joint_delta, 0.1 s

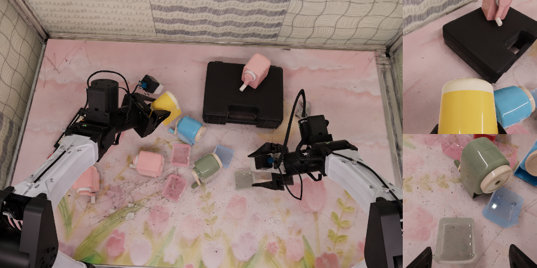R joints 11 104 58 -35 -52 -86, 296 -114 71, -5 79 -61, 99 13 9, 75. L joints -9 100 62 -5 31 22, 437 147 134, 53 -62 -57, -72 -69 8, 47. Camera 77 22 911, 35 1 -94, 5 -100 0

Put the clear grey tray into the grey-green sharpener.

R500501499447500501501 L509542527582359423454
